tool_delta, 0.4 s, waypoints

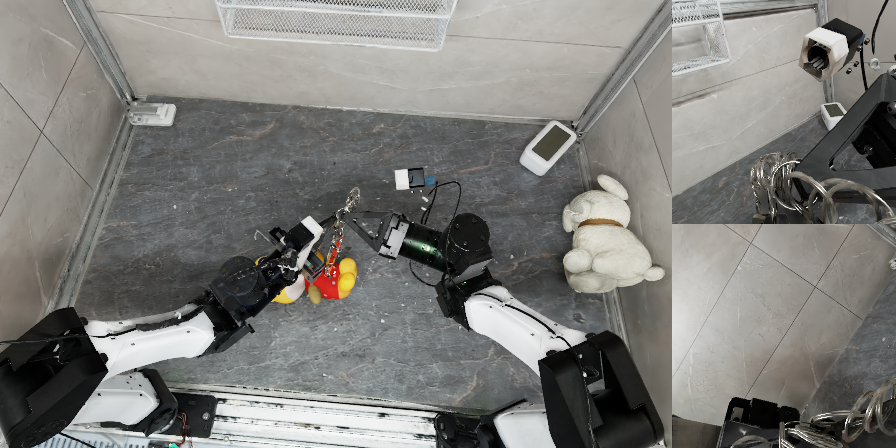R 36 660 347, -93 -6 36, 15 84 52, 1. L -3 674 346, 70 -8 71, 71 20 -68, 2. Camera 924, 1 89 46, 100 -1 0

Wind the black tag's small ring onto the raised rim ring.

R503498498495500457499 L507498500501503500498
